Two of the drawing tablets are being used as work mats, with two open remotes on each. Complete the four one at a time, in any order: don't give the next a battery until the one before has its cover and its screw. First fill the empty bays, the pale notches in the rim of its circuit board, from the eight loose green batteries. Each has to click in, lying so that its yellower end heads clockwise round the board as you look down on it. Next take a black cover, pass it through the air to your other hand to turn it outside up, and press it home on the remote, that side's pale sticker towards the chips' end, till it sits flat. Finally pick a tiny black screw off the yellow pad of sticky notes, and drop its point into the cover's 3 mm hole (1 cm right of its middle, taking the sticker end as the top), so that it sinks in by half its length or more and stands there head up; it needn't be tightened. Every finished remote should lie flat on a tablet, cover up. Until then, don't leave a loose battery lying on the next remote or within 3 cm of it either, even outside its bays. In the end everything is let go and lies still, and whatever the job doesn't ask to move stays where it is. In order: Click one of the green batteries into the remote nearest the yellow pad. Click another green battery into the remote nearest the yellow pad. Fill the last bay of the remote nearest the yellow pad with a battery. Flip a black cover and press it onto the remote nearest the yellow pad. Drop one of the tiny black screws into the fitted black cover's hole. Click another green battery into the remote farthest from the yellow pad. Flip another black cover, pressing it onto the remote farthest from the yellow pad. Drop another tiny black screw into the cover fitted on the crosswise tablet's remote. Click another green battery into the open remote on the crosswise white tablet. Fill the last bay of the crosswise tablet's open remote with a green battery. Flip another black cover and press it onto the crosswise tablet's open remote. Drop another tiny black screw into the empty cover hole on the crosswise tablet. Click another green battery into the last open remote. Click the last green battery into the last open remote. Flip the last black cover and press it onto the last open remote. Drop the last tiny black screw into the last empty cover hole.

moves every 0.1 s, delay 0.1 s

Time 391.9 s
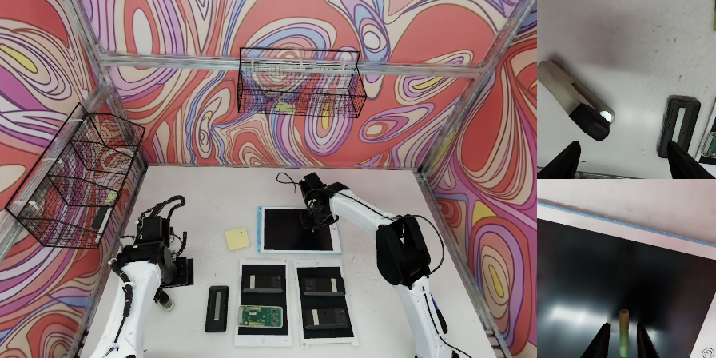C549 R548719392495597525598500518017 L446693332496596526599500514075

R501500499500500500492
R501499500500500500495
R500500500500500500494
R500500500500500500495
R494488492500505501495
R488476484500509502494
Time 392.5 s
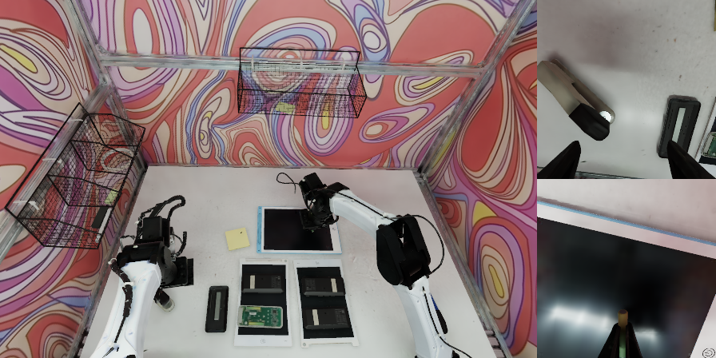C549 R549720392495597525598500518007 L446693332496596526599500514075

R473469465499510502494
R460461448500510502494
R452459439501510502494
R451460439503511503494
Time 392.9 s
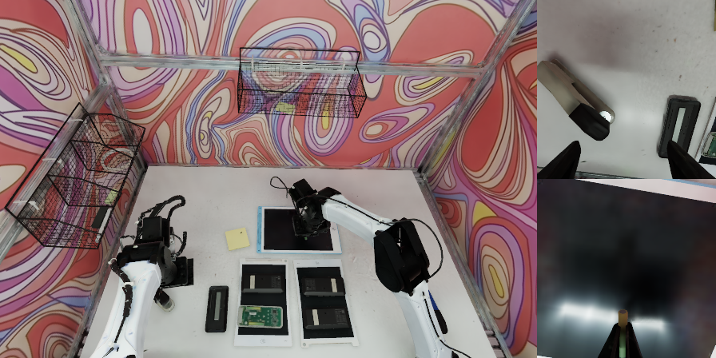C549 R539717380496598522599501512007 L446693332496596526599500514075

R455467442504512503494
R459474444503514502494
R460479444503514501494
R459481444503513501494
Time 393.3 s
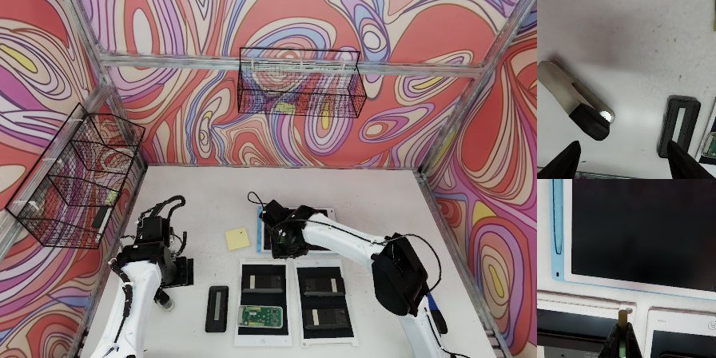C549 R522711358496597522600502507007 L446693332496596526599500514075

R457482444504513502494
R455483446504513502494
R455489448504512502494
R456499448503511500494
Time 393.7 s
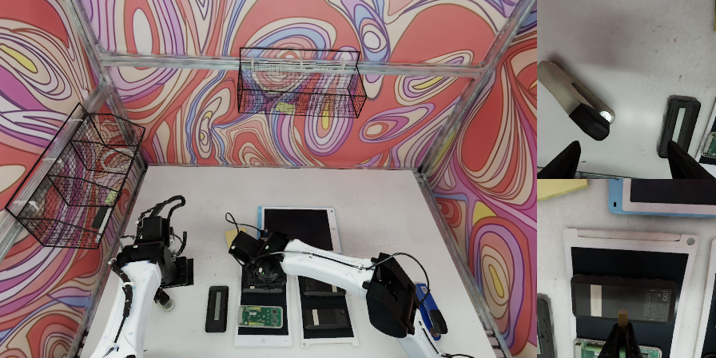C549 R505708337495597524600505501007 L446693332496596526599500514075

R466510454502508497494
R473514461502507496494
R486513478502506497494
R494510491503505497494
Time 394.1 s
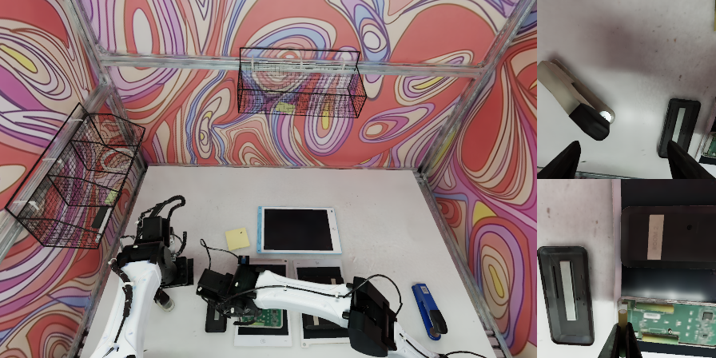C549 R491712320495597524600505498007 L446693332496596526599500514075

R501507500503504497494
R503507505503503497494
R503504507503503497494
R503501507503502498494
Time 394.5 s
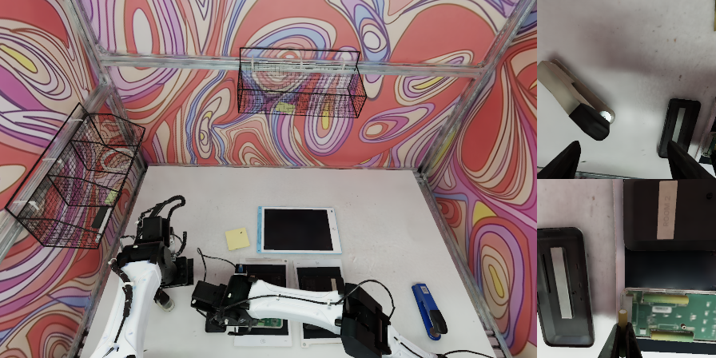C549 R490715317497597523600504496007 L446693332496596526599500514075

R502500507503502498494
R502499507503502498494
R502498508503502498494
R502498508503502498494
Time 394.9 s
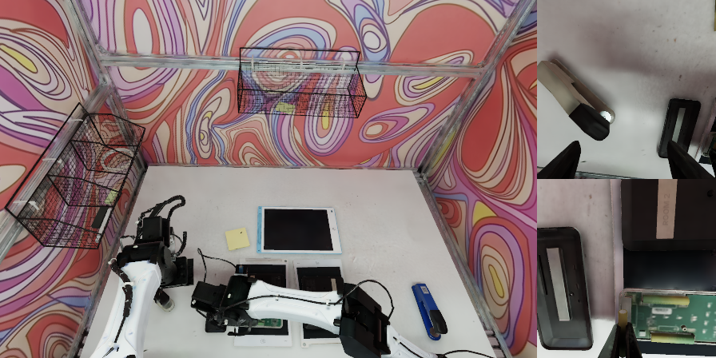C549 R490716317498597523600503495007 L446693332496596526599500514075

R502498506503501498494
R502498504
R502498502
hold
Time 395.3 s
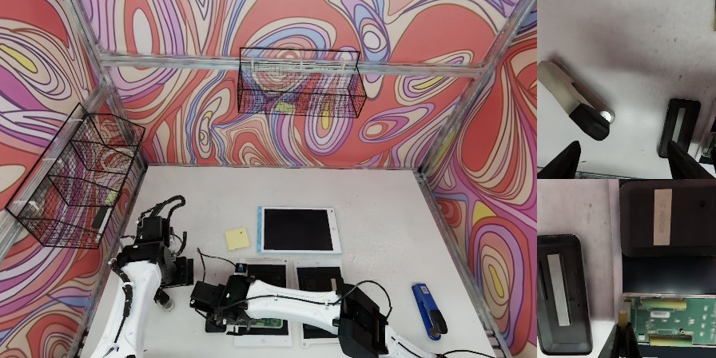C549 R490715318500597526600502494007 L446693332496596526599500514075

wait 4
R499504499
R499507499
R500508499499500499494
R500509499
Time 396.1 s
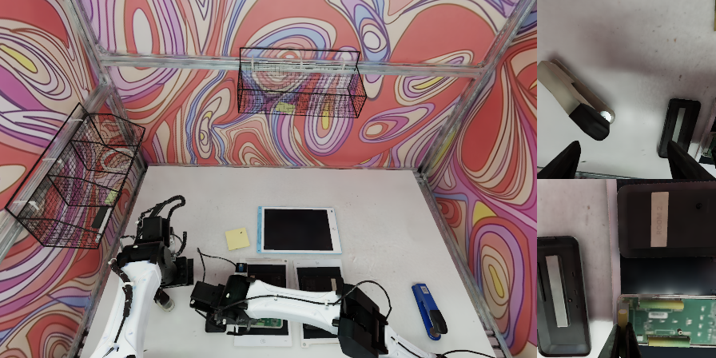C549 R491716318501596526600501494007 L446693332496596526599500514075

R501509499
R500506499
R503512497498500498494
R506521495497500495494
